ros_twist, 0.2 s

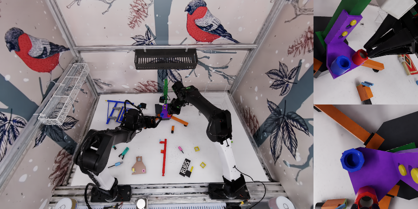R 447 -27 117, 10 41 -91, 96 -27 -1, 12. L 382 70 143, 54 -77 -35, -50 -62 60, 89. Camera -126 65 876, 65 -1 -76, -2 -100 -1

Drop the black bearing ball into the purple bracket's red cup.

right_twist: {linear: {x: 0.003, y: 0.004, z: -0.014}, angular: {x: 0.00, y: 0.00, z: 0.00}}
right_gripper: {position: 0.000}
left_twist: {linear: {x: 0.000, y: 0.000, z: 0.000}, angular: {x: 0.00, y: 0.00, z: 0.00}}
left_gripper: {position: 0.090}
